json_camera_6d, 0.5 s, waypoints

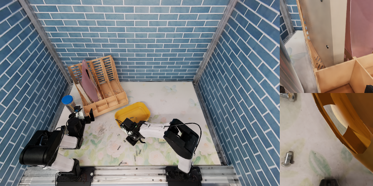R -48 309 894, -21 49 85, 61 -61 50, 9. L -382 124 908, -13 -62 77, 99 -8 11, 93. Camera 901, 1 -63 -77
{"right": {"position": [-0.048, 0.309, 0.894], "rotation": [-0.764, -0.621, 0.175, 0.611, -0.610, 0.504], "gripper": 0.009}, "left": {"position": [-0.382, 0.124, 0.908], "rotation": [0.007, -0.777, -0.630, 0.991, -0.078, 0.107], "gripper": 0.093}}

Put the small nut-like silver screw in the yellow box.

{"right": {"position": [-0.048, 0.237, 0.833], "rotation": [-0.766, -0.616, 0.183, 0.612, -0.614, 0.498], "gripper": 0.001}, "left": {"position": [-0.382, 0.124, 0.908], "rotation": [0.007, -0.777, -0.630, 0.991, -0.078, 0.107], "gripper": 0.093}}
